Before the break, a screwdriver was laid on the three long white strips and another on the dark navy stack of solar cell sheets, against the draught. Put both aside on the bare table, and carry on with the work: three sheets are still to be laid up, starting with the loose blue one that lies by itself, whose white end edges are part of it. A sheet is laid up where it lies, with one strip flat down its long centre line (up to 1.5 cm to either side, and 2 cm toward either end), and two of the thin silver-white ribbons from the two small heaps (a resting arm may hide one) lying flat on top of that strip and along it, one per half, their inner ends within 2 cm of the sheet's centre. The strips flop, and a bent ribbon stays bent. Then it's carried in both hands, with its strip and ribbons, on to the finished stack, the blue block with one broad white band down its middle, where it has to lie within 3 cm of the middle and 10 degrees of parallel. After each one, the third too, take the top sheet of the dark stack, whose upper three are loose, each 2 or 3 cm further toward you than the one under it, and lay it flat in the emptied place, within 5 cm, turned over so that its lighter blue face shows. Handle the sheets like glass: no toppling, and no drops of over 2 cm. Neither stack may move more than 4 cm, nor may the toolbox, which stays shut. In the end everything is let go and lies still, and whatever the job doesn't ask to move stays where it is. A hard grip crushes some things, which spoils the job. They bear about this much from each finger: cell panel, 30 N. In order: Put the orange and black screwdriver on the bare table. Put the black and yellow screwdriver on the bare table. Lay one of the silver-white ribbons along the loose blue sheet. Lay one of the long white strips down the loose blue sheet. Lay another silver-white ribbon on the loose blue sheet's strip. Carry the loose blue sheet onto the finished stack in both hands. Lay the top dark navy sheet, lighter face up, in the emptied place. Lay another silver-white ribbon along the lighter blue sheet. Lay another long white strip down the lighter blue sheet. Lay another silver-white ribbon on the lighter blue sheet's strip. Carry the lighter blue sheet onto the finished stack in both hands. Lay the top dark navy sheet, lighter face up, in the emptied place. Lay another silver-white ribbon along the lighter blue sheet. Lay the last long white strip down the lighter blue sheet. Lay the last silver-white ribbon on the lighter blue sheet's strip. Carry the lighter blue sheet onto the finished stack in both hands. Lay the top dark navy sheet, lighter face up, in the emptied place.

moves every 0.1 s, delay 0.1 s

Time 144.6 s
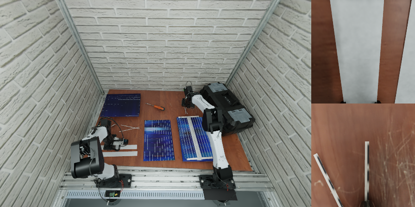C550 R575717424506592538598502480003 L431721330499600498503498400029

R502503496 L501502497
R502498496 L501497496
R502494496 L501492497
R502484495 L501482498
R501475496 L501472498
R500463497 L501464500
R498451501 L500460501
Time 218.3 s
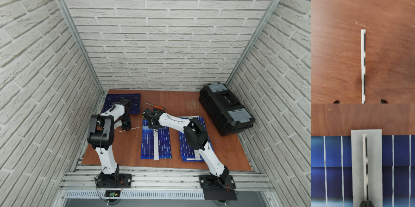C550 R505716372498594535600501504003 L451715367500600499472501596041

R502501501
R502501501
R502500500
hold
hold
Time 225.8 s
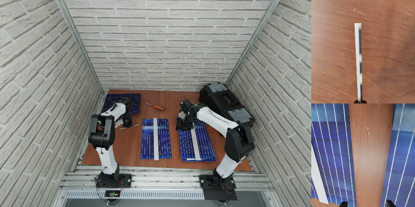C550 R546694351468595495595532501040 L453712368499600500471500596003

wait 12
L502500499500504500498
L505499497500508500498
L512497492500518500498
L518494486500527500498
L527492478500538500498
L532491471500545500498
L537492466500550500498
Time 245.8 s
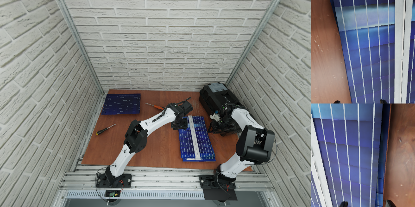C550 R602697348467594496594533500040 L549693353527596509596475485040

L442493519521521528500
L434491524523522528500
L424488530525523527500
L419482541527523524500
L419481549529523522500
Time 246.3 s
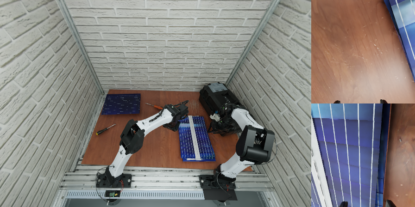C550 R602697348467594495594533500040 L524697359498597526589513457040

L423482552529524522500
L430484549529524521500
L437484547528523520500
L444482544527522518500
L449479544526521517500
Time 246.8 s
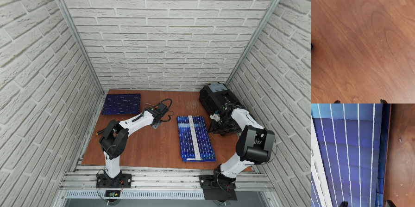C550 R602697348467594495594533500040 L493699373486585550568546442040

L454479540525519516500
L456480537524518515500
L459481532523517514500
L461481530523517513500
L463481527523516512500
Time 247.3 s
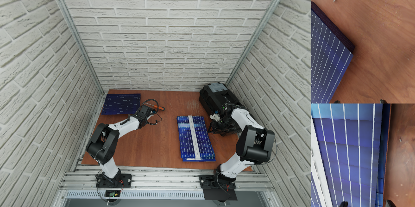C550 R602697348467594495594533500040 L472702383482571568543568440040

L466481525523517511500
L467482523522517510500
L468482523523517510500
L470483521523517510500
L473486519523517510500
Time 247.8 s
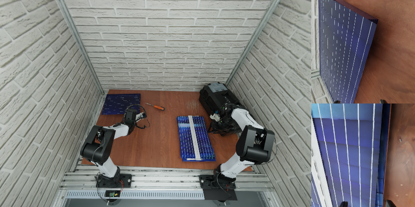C550 R602697348467594495594533500040 L454705389484557580523581447040

L476493517520517509500
L478498516519516509500
L484498515518515507500
L490497515517513506500
L499494513515510504500
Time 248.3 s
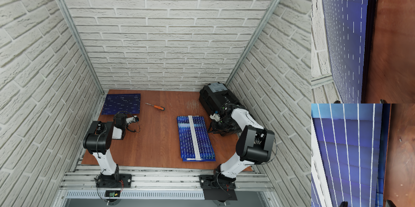C550 R602697348467594495594533500040 L441713393490547588508588454040

L504491511513508502500
L505489508510506500500
L504489506508504499500
L502488505507502499500
L502489504506501499500
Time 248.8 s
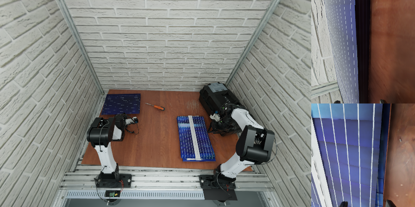C550 R602697348467594495594533500040 L442714395495541591503591459040

L501489503506501499500
L501489503506501499500
L501489503505501499500
L501490502505501499500
L501491502504501499500
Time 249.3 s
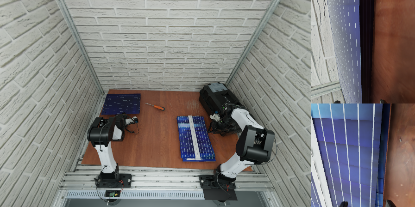C550 R602697348467594495594533500040 L442713396495539592503592461040

L501493501503501499500
L500496500
hold
hold
hold
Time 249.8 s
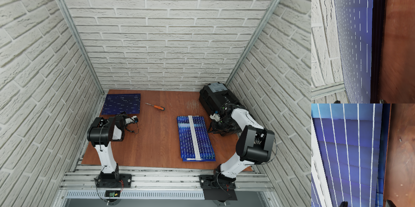C550 R602697348467594495594533500040 L442712397496536593504593464040

hold
hold
L500500500500500500526
L500499501500500500526
L500498504501500500514
L500498507
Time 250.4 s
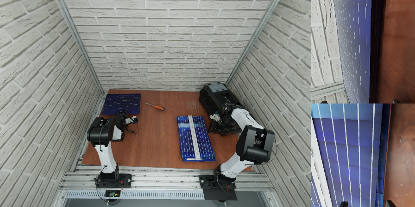C550 R602697348467594495594533500040 L442712397496537593504593464065

L499497512
L499497518502500500500
L499498522503500500500
L499504521
L500508516
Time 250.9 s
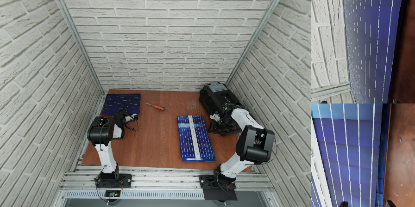C550 R602697348467594495594533500040 L442709402496533594504595468065

L500506513
L500506509
L500508506
L500510504
L500510504
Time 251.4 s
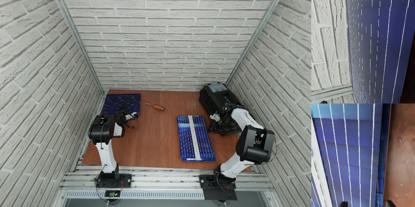C550 R602697348467594495594533500040 L442708404496531595504595469065

L500510504
L500509504
L500508502
L500505501
L500503500
hold
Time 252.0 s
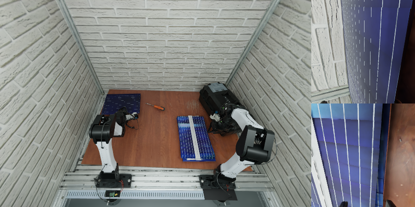C550 R602697348467594495594533500040 L442711405496534594504594467065

hold
hold
hold
L500497500501500500460
L500495500501500500460
L500488500502500500460
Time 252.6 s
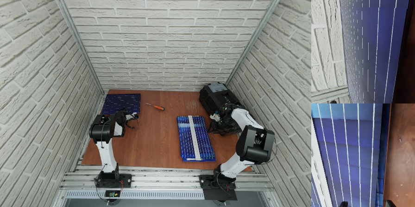C550 R602697348467594495594533500040 L442711405496534594504594466027

L500481500502500500478
L500474500502500500489
L500467501503500500500
L500473500
L500483499
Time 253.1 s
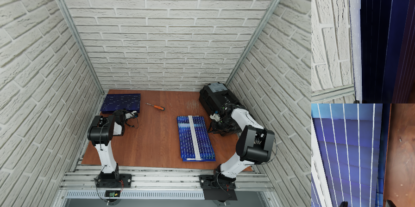C550 R602697348467594495594533500040 L442704406496531595504595469003

L500491498
L500493498
L500493498
L500493498
L500493498
L500493498
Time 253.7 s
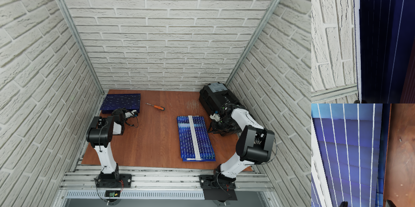C550 R602697348467594495594533500040 L442703406496532595504595468003

L500494498
L500496499
L500497500
hold
hold
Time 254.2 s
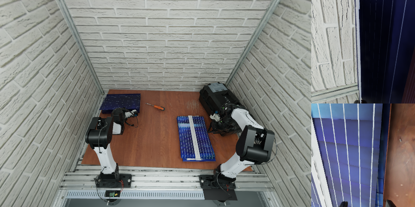C550 R602697348467594495594533500040 L442702405496533594504594467003

L500494499
L500490499
L501479497498500499500
L501471496496499498500
L502463497494498496500
L503459499493498493500
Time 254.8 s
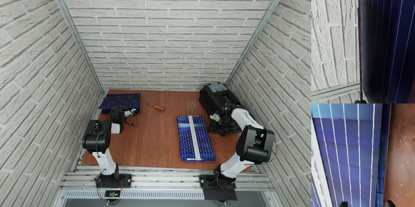C550 R602697348467594495594533500040 L442694404496535594505594466002

L505462498490496490500
L507469495487496488500
L508473493485495486500
L509475492484494485500
L510474491484494483500
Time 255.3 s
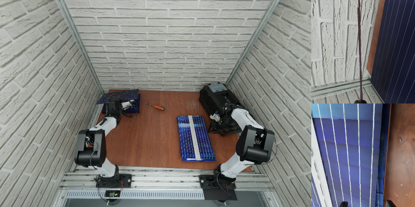C550 R602697348467594495594533500040 L443675404497543590519589458002

L510472491484493483500
L511471489483492482500
L514470487483492481500
L516472485482490480500
L518476483481489478500
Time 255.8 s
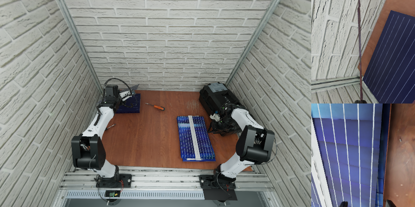C550 R602697348467594495594533500040 L447656402500555583541576450002

L520482482480487477500
L521489481477486476500
L524494479476484475500
L525494477475483474500
L531496471475480471500
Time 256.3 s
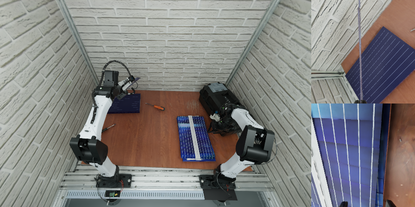C550 R602697348467594495594533500040 L455639397505567574568552448002

L535497467474478469500
L541505462473476467500
L544512459473475465500
L539521461471478465500
L534523466471482466500
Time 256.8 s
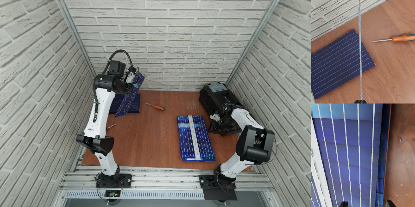C550 R602697348467594495594533500040 L470633384518579559592508461002

L527521474473489466500
L524522480474495467500
L521526483475500466500
L521526482476503466500
L523528481478505465500
